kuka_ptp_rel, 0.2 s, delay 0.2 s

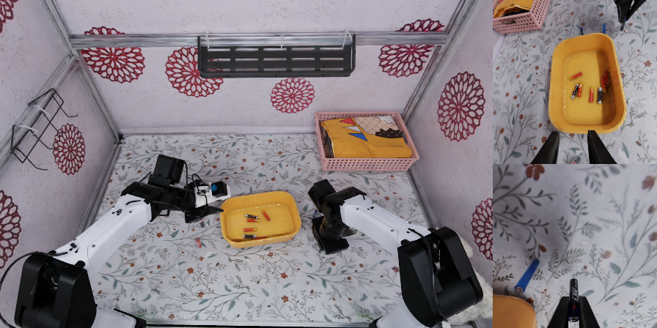R joints 22 94 59 -55 -1 96, 252 -198 59, 1 1 -100, -96 -29 -1, 9. L joints -17 85 62 -33 35 59, 319 107 177, 28 -69 -67, -96 -14 -26, 28. Camera -105 1 882, 63 3 -78, 2 -100 -3

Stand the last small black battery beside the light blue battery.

R: PTP_REL {A1 0.04, A2 0.00, A3 -0.01, A4 -0.01, A5 -0.01, A6 0.05}
R: GRIP(0.0)
L: GRIP(28.2)
